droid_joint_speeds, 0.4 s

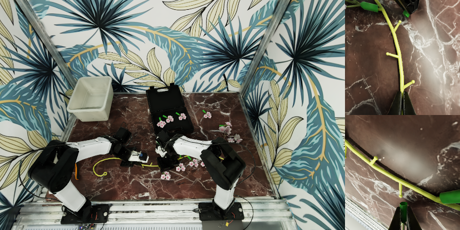R joints 43 103 60 -42 -22 19, 186 -39 23, -22 33 -92, 38 -84 -39, 9. L joints -27 99 49 -30 33 74, 227 87 14, -13 -55 -83, -97 24 -1, 4. Camera -99 -74 880, 60 -2 -80, -2 -100 1

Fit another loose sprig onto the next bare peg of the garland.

[0.00, 0.00, -0.01, 0.01, 0.00, 0.00, 0.96, 0.00, 0.00, 0.00, 0.00, 0.00, 0.00, 1.00]
